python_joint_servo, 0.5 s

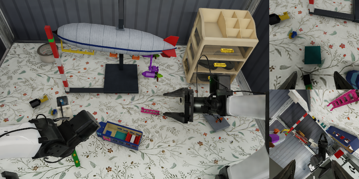R joints -3 88 34 -3 -74 76, 276 -154 121, 19 96 -22, -68 -3 -73, 61. L joints -55 72 31 -28 -41 -59, 224 176 62, 68 15 -71, 21 -98 0, 64. Camera -122 2 696, 63 -6 -78, -4 -100 5
right.servo_j([-0.059, 1.531, 0.595, -0.048, -1.297, 1.323])
right.gripper.move(0.061)
left.servo_j([-0.960, 1.253, 0.539, -0.493, -0.713, -1.037])
left.gripper.move(0.064)

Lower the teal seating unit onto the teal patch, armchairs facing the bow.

left.servo_j([-0.952, 1.249, 0.535, -0.487, -0.731, -1.043])
